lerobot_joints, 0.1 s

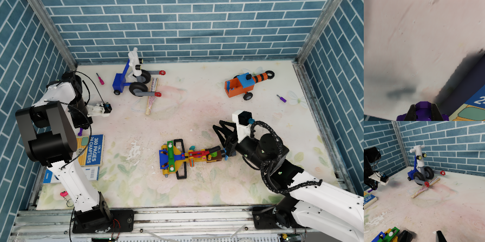R joints 38 54 15 33 -4 10, 257 -90 198, 74 66 -11, 64 -75 -18, 27. L joints 15 116 85 -58 -9 81, 362 428 41, -2 15 -99, -91 -41 -5, 17. Camera -100 31 833, 51 0 -86, -2 -100 -1
{"right_j1.pos": 37.7, "right_j2.pos": 54.4, "right_j3.pos": 15.2, "right_j4.pos": 33.2, "right_j5.pos": -3.9, "right_j6.pos": 10.0, "right_grip.pos": 30, "left_j1.pos": 15.2, "left_j2.pos": 115.9, "left_j3.pos": 85.3, "left_j4.pos": -57.5, "left_j5.pos": -8.8, "left_j6.pos": 80.9, "left_grip.pos": 18}

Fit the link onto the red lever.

{"right_j1.pos": 37.7, "right_j2.pos": 54.4, "right_j3.pos": 15.2, "right_j4.pos": 33.2, "right_j5.pos": -3.9, "right_j6.pos": 10.0, "right_grip.pos": 28, "left_j1.pos": 10.8, "left_j2.pos": 109.6, "left_j3.pos": 80.0, "left_j4.pos": -49.7, "left_j5.pos": -5.6, "left_j6.pos": 66.5, "left_grip.pos": 2}
